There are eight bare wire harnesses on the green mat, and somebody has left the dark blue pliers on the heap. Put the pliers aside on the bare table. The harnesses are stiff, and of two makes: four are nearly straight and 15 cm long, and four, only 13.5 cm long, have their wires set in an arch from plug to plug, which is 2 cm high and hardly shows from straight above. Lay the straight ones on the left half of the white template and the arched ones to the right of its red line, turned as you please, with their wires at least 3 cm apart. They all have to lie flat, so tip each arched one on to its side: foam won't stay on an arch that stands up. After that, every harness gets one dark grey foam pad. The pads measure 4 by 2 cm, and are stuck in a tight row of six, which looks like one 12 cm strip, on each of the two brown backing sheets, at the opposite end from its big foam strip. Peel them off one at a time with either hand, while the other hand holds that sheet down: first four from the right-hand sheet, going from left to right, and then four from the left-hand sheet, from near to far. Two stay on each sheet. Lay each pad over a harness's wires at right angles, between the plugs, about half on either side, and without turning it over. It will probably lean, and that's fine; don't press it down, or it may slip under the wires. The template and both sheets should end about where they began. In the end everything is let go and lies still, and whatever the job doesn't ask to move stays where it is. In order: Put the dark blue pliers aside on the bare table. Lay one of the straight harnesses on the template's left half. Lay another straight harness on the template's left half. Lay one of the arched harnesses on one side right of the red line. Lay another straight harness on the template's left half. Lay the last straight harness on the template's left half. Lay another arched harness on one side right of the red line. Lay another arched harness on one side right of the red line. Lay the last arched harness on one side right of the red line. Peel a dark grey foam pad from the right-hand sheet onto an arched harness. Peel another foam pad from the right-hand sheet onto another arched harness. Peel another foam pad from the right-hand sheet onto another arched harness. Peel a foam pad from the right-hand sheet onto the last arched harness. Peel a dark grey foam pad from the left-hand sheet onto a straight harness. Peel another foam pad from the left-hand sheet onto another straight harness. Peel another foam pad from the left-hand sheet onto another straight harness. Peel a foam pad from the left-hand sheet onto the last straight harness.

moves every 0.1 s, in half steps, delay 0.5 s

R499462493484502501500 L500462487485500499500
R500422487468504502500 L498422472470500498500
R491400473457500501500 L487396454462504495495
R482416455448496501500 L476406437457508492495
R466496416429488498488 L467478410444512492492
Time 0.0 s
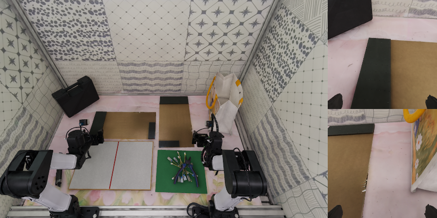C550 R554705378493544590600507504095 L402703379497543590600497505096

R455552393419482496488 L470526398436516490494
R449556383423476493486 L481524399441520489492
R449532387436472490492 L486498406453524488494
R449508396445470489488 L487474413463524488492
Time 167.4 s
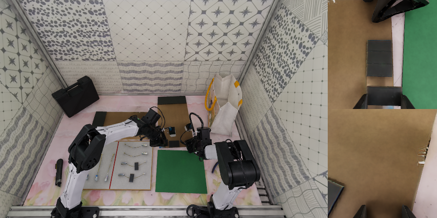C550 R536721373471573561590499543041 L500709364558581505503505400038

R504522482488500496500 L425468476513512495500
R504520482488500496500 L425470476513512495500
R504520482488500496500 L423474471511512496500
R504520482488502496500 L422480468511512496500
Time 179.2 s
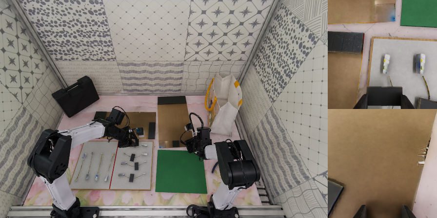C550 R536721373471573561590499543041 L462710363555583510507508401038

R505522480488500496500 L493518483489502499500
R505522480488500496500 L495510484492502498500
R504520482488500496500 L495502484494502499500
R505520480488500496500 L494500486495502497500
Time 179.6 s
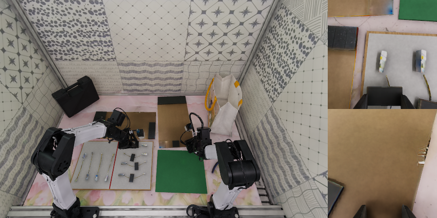C550 R536721373471573561590499543041 L462714362554584507506504400038

R505522480488500496500 L494500486495502497500
R504520482488500496500 L494500486495502497500
R505522480488500496500 L494500486495502497500
R505520480488500496500 L494500486494502499500
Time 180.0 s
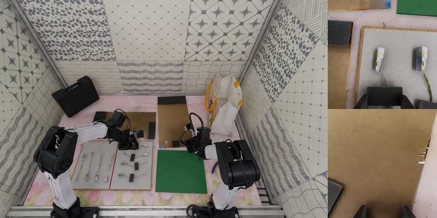C550 R536721373471573561590499543041 L462716362553584505506502400038

R505522480488500496500 L495502487
R504520482488500496500 L497502487
R505522480488500496500 L499500493
R505522480488500496500 L498500495
R504520482488500496500
R504520482488500496500
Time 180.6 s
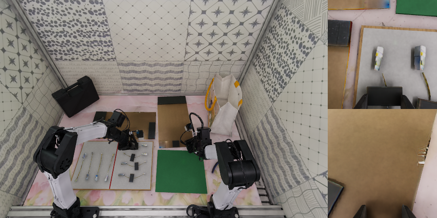C550 R536721373471573561590499543041 L461716361554584503506500400038

R504520482488500496500
R505522480488500496500 L501496503
R505522480488500496500 L501496503
R505522480488500496500 L501496503
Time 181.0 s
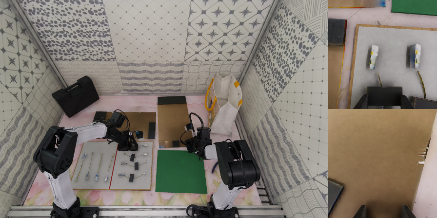C550 R536721373471573561590499543041 L461717360554584502505499400038

R504520482488500496500
R505520480488500496500 L501496503
R505520480488500496500
R503508486488500496500 L500496504
R502494492490500497500 L500496509
R502478492496500498500 L500496509503500499514
R502460492503500499500 L500494509503500499513
R502428492515500501500 L502476510508500497508
R500394500530500503500 L503456508512500495500
R478384527539494506500 L507434513517492493500
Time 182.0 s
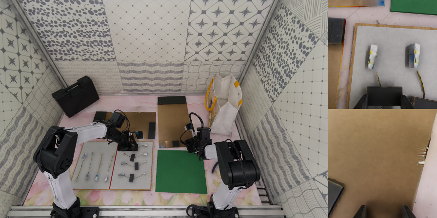C550 R536721373471574561590500543041 L461717360554584501505498400038

R456390552541486507500 L512422512521482490500
R437424565532478507500 L517446515513468493500
R422434580530474508500 L521474521506454496500
R416438588529470510500 L527498527499446497500
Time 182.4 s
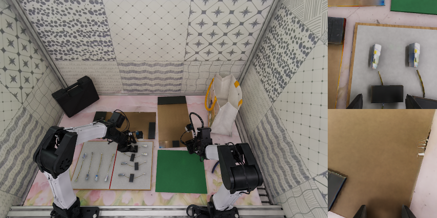C550 R537717369473575560591499542041 L461715360554584503505500400050

R413440586529468510500 L527508531496442498500
R410438583529468510500 L525502539499438497500
R408438582530466512500 L525496544502436496500
R406438581528466512500 L526500542503434495505
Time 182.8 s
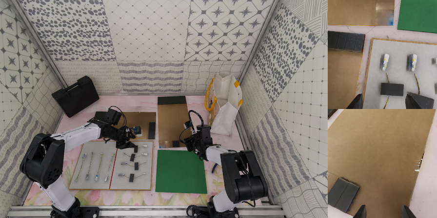C550 R531711374468570564588497547041 L462704362557580515516508402050

R407440579527466513500 L524502541501434494505
R406440576527466513500 L522504542501434494505
R406444572525464512500 L521508544501434494500
R406446567522464513500 L522512545503434495500
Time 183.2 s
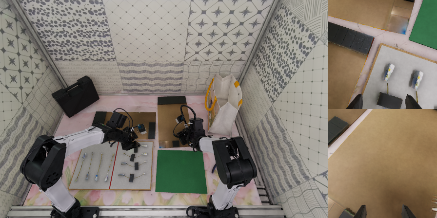C550 R521712384459568561582497558041 L467706363552582526539504408050

R407448566521464512500 L523512547504434493500
R407450561519464512500 L526506551506432492500
R406452558519464512500 L527498554509432491500
R408456555516464512500 L527498554509432491500
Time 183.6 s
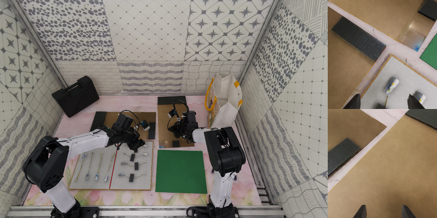C550 R510711394450564558574497568041 L471706366545581537563501422056

R409458553514464512500 L526500551509432491500
R412470550512466512500 L523506547509432491505
R416480548510468512500 L520510541508432493505
R432502538503474508500 L515518537506434496500
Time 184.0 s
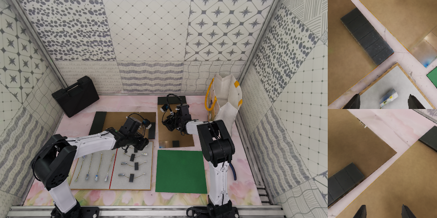C550 R499711405440560553564496577041 L474709368534582546581499442056

R446516527500480504500 L513520533505438498500
R462508514500486504500 L505520527504448500500
R470488507504488506500 L496528521504460504500
R473464505509490509500 L493536514503470508500
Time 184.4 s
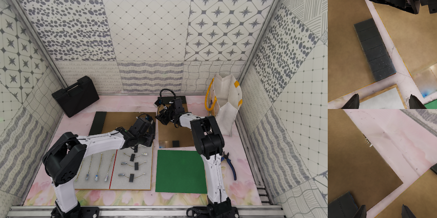C550 R488712414432557546554497584041 L480709373523580555594496467060

R475458505512490508500 L494532513503480508500
R475458505512490508500 L496532512503484508500
R475458505512490508500 L499528511503486508500
R475458505512490508500 L503524513505488507500
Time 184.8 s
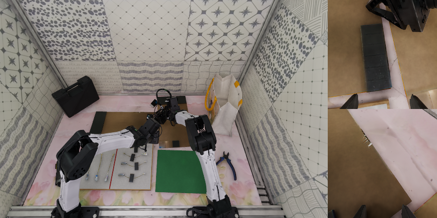C550 R484720417431561540551501586041 L483711376512580559599494489060

R477460506512492508500 L502524510505490507500
R483468507510494507500 L500524509504492509500
R490476506507496504500 L499524511504494509500
R496478509507500504500 L499526511504494509500
